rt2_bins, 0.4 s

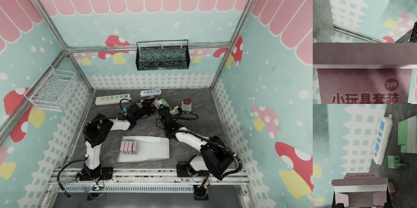R 363 -130 190, 94 14 -31, -29 -17 -94, 37. L 422 -80 167, 63 -77 -1, 26 19 95, 65. Camera -152 -93 922, 60 0 -80, -3 -100 -2

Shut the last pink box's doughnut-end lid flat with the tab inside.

0 141 108 132 143 134 180 156 128 128 128 128 128 128 89
